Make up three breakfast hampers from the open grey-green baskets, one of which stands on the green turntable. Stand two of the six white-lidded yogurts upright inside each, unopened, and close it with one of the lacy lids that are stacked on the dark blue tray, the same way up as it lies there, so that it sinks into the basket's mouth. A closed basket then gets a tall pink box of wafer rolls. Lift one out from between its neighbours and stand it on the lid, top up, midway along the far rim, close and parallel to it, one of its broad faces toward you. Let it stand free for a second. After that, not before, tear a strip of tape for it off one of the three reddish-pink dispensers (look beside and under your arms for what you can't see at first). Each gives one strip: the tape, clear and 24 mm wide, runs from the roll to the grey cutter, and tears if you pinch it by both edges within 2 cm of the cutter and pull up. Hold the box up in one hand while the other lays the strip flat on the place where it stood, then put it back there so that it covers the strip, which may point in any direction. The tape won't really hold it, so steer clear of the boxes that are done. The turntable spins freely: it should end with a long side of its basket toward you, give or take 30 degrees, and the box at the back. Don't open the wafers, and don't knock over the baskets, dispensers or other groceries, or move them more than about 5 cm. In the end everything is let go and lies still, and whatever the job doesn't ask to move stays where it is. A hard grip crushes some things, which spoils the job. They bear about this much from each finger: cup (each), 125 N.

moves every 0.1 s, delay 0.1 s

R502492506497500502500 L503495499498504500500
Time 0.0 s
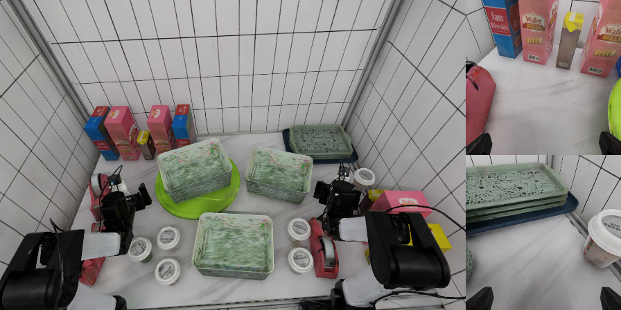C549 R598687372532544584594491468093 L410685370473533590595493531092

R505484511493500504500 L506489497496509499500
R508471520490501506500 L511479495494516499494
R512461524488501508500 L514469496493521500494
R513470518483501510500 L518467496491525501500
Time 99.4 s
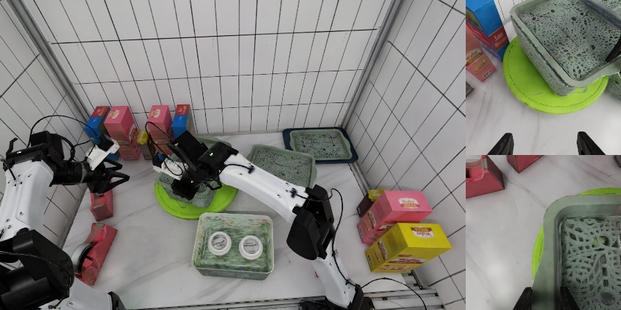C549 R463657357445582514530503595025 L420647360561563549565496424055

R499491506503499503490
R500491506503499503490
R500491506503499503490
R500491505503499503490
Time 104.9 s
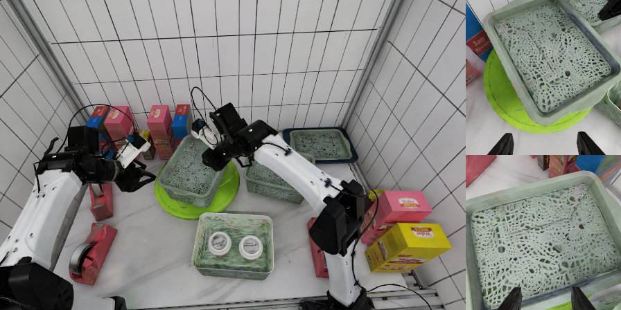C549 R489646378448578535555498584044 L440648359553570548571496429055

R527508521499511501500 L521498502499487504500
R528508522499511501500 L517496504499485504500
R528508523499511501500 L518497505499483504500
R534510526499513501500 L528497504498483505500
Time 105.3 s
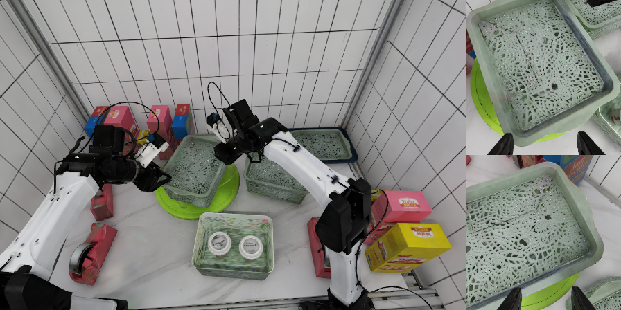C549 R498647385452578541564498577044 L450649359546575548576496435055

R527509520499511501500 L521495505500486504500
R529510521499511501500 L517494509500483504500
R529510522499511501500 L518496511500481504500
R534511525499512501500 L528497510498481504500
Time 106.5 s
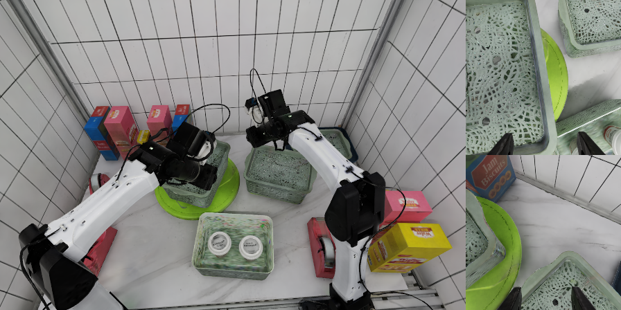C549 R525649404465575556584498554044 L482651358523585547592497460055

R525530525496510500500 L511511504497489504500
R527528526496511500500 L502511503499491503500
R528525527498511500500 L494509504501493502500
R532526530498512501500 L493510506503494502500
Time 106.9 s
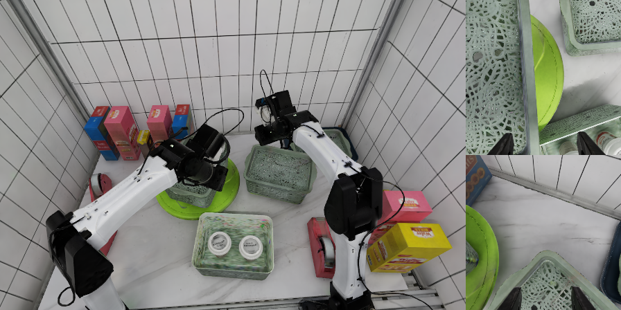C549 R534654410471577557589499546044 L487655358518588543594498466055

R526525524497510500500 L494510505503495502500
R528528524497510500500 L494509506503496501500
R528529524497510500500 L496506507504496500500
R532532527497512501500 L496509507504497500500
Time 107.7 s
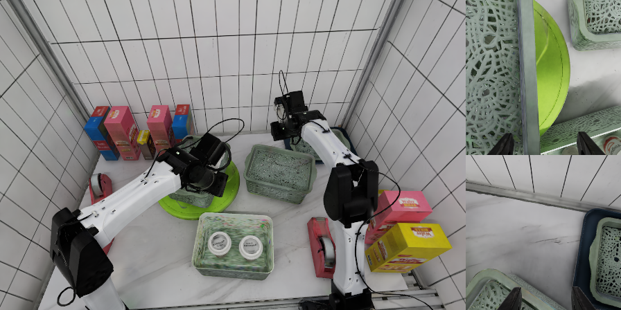C549 R550663422482578560596499529044 L487663357515590542595499468055

R526533520497509501500 L495499506505497500500
R527536519496510501500 L495498506505497500500
R527538517496509500500 L495496506505497500500
R529540519496510500500 L494497506505497500500
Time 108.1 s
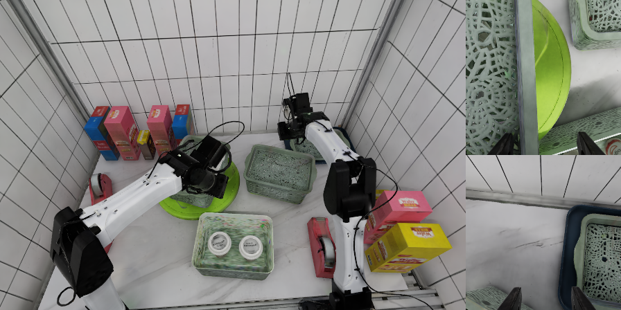C549 R558669427487578561598500521044 L487665358515590542595499468055

R526538515496508500500 L494497505505497500500
R524537513495508501500 L493497504504497500500
R519534511496507501500 L492497503504497501500
R516532511496506501500 L492497503503497501500
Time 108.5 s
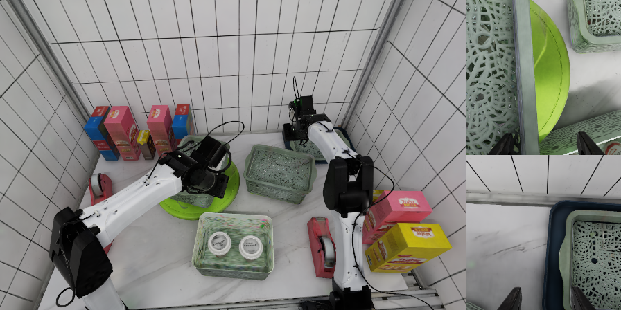C549 R565676431491579560599500515044 L488665358516589543595498468055

R515533508496505501500 L492497503503497501500
R514531507496505501500 L492497503503497501500
R513529505496505501500 L493497502503497501500
R511528505496504500500 L494497502502497501500
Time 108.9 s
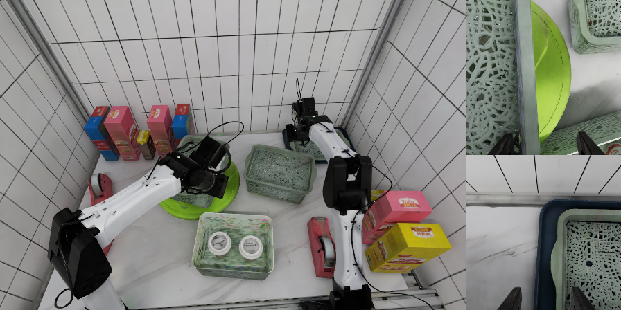C549 R569679432493580559599500511044 L487665358516588544595499468055

R510527506497504500500 L496497502
R510527506497504500500 L498497502
R510528506496504501500 L500497501
R510526505496504501500 L501497500
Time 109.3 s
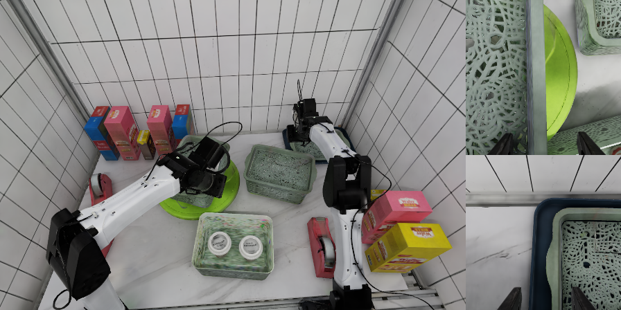C549 R570681433494580559600500510044 L485665359513588546596501471055

R508524503496503501500 L501497500
R506524500496503501500 L501497500
R504524500496503501500 L501498500
R504523500496502501500 L501498500
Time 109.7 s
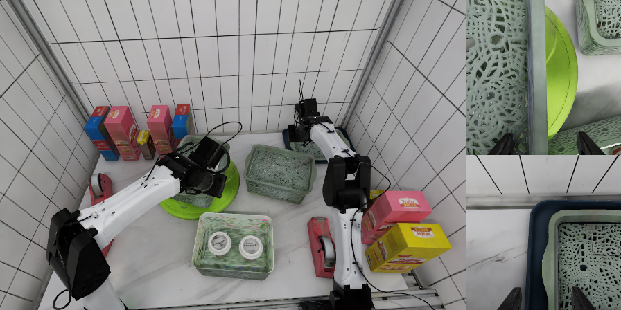C549 R571681434495580560600500509044 L485665359513588546596501471055

R504524500496502500500 L501498500
R504522500496502500500 L501498500
R503516500497502500500
R502506500
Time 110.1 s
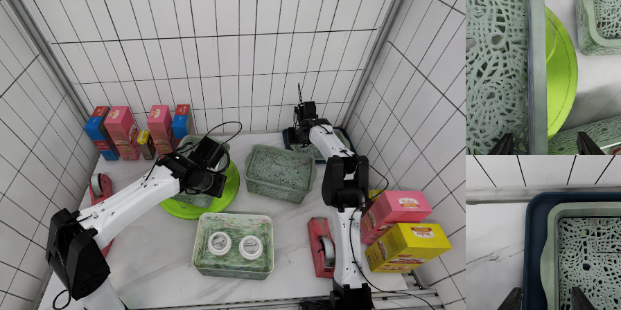C549 R572687434495582557600501507044 L485665359513588546596501471055

R501497501 L501498500
R500494501
R500495501 L501498500
R500497500 L501498500
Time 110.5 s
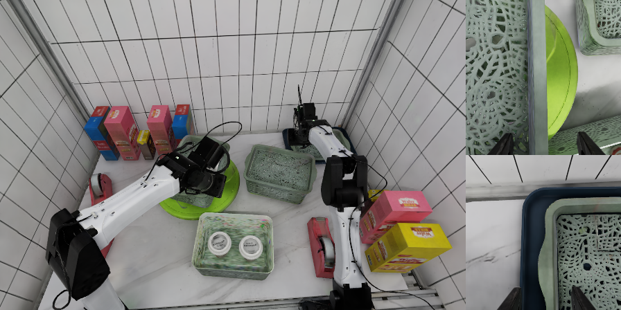C549 R572688434496582557600501506044 L485665359513588546596501471055

R500498499
R500498499
R499499499
R500498499
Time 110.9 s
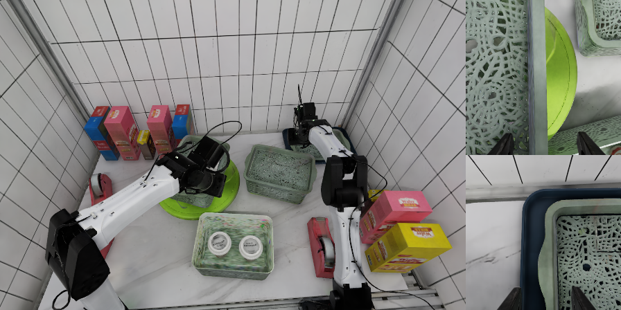C549 R572688434496582557600501506044 L485665359514588546596500471055

R500498499
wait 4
R500498500
R500498500
R499498500
hold
L501501500500500500461
L501501500500500500461
L501501500500500500480
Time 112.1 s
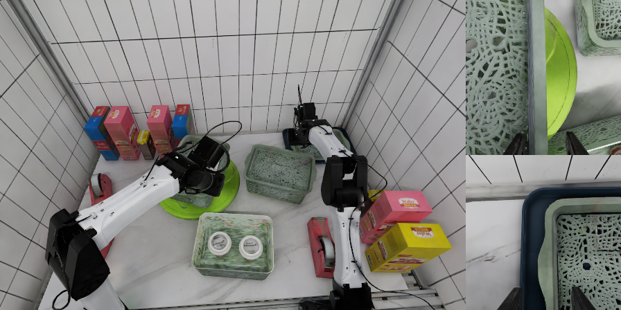C549 R572688434496582556600501506044 L485665359514588546596500471027

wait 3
R501503504 L497501498500504500500
R502507508 L493501497500508500500
R504514513 L487501494500514500500
R505526516 L482502492500518501500
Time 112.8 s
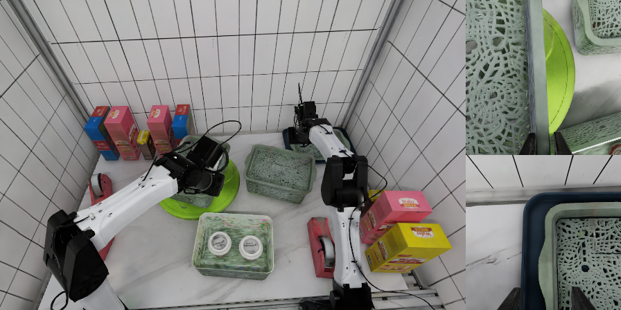C549 R572685436496581559600501506044 L485664358516588546595500467017

R505542511496499500500 L481504492500521501500
R505550505494499500500 L481505492500523501500
R503545500494499500500 L482506493500525501500
R501536501497498500500 L482506494500525501500
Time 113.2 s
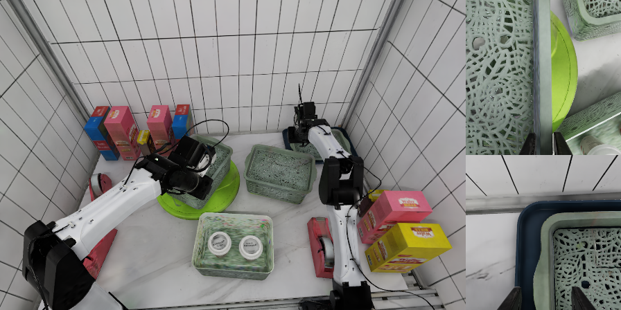C549 R574690439496581559600501505044 L478663356525588541587498452017

R500531502 L482506496501526501500
R500534501 L480505496501525501500
R500533500497499500500 L479505497501525501500
R500532499497499500500 L479505498501526501500
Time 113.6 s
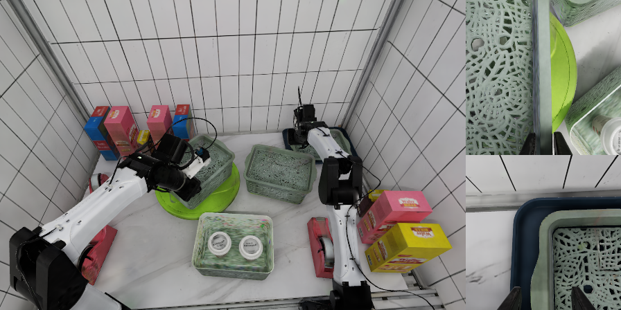C549 R574693440496581559600500506044 L471663355534588534575497434017

R500530499497499500500 L480506499501526501500
R500530498496499500500 L480505500501526501500
R500529498496499501500 L483505501501525501500
R499528498496499501500 L488506501500523500500
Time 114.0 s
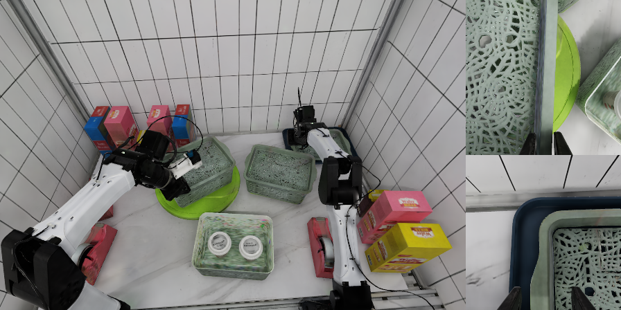C549 R574693440496580560600500506044 L463663355540587528559499420017

R499528498496499501500 L492508500499521500500
R500526497496499500500 L497510497497516500500
R500518497 L497510496496514499500
R500507499 L497509497496513499500
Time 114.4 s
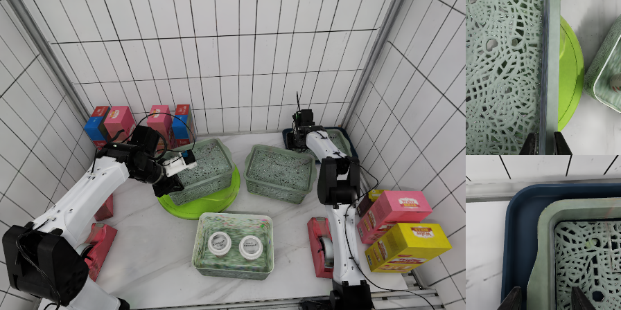C549 R574700440497582557600500506044 L459662357543587524546502411017

R500498501 L495509498495512499500
R499496502 L494509498495512499500
R499496501 L495510497495511498500
R499497500 L498510495495509498500
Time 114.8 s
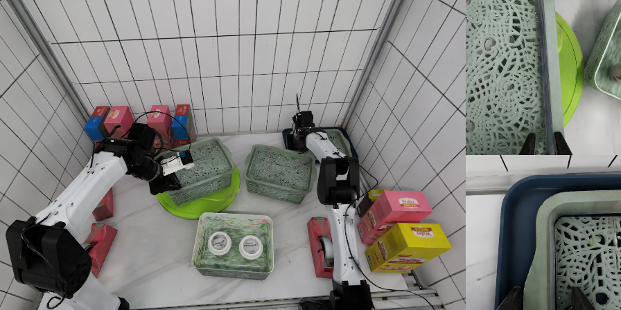C549 R574701439496583556600500506044 L456662358544587520537503407017

R499497500 L501510495495506498500
R500497500 L503509495495505498500
R500497500 L503509496495503498500
R500497500 L503509497495503498500
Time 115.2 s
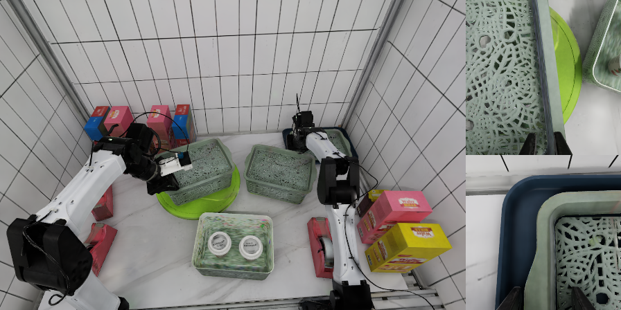C549 R574701440496582556600500507044 L455662358545588518533503406017

R500497500 L503509497495502498500
R500497500 L502508498495502498500
R500497500 L500508498496501499500
R500497500 L499508499
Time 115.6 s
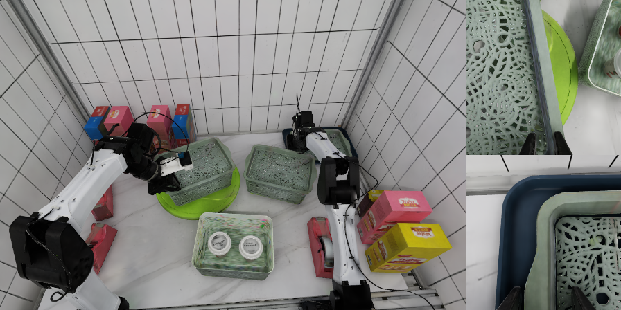C549 R574701440496582556600500507044 L457662358548586515531499405017

R500497500 L498507499
R500498500 L497507499499499503500
R500498500 L497507499499499503500
R500498500 L497507499499499503500
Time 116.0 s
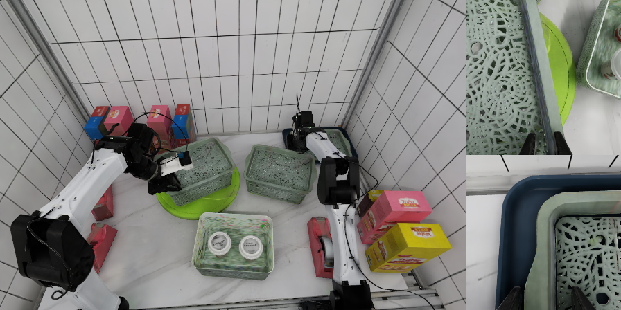C549 R574701440496582556600500507044 L457662357549586514531498405017

R500498500 L497507499499499503500
R500498500 L497507499
R500498500 L498506499
R500498500 L498506499
L498506499
R500498500 L498506499
L498506499
L498506499
L497506499
L498506499
L498506499
L498506499
R500498500500500500488 L498506499
R500497500501500500488 L498506499
R500497500501500500462 L498506499
R500497500500500500468 L497506499
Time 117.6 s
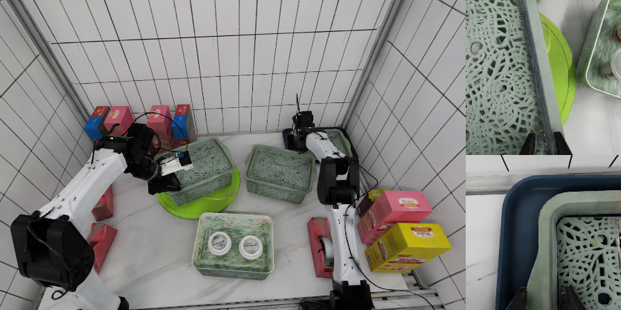C549 R574701439496583556600500507029 L457662357549586514531498405017

R500496501501500500476 L498506499
R500496502501500500476 L498506499
R500496502501500500476 L498506499
R500483501 L498494499
R500469501 L498482499
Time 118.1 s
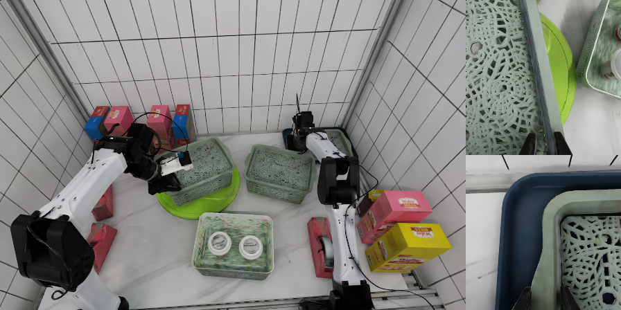C549 R574701439496583556600500507025 L457662357549586514531498405017

R499447498 L497465504500497500500
R499430496503500500490 L497449508502494496500
R498430491503500500490 L497449511504491492500
R497438487 L496459512504488490500
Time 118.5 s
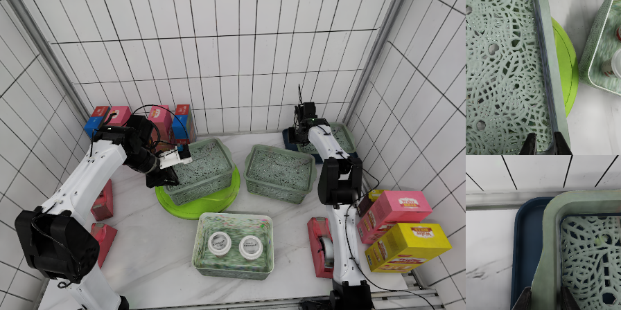C549 R574688439496581558600500507025 L455656360546587515533499406017

R496451485501500500490 L497471511502487488500
R496475488 L502476507502491489500
R489486480 L504474512505491487500
R483490474497502500490 L504473516507490486500
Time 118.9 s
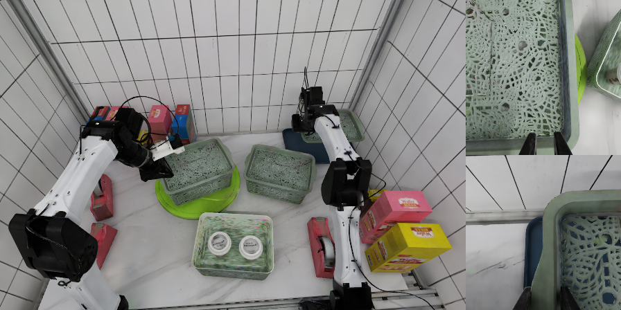C549 R574670436496579561600500507025 L452652363548586520543497410017

R476487467498502500490 L503472520508488485500
R470479470502503500490 L502472521509487485500
R469477472504503500490 L502471520510487485500
R472480473504504499490 L502469520511487485500
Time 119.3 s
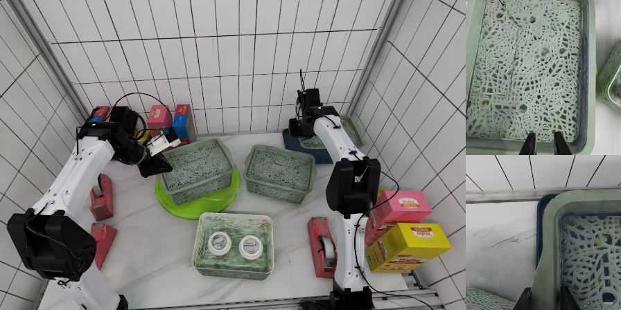C549 R568667424495582557600501507025 L450652368550582528554496416017

R483490484503505499490 L503467514511491487500
R485493483502505499490 L503463515513491487506
R483494480502506499490 L502461516514490487506
R479494471501506499490 L500462518515488486500
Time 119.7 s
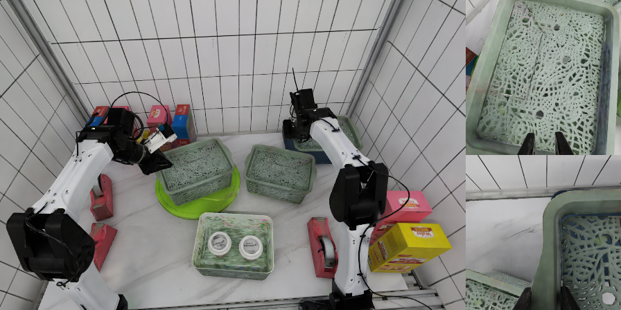C549 R561661416496581558600501506025 L449653373551578536563494422020

R482492481502504499490 L501462514514491488500
R481488481503504499490 L500462516514491488507
R482491479502505499490 L500461519515491488507
R480495470500506499490 L498462520516489488500
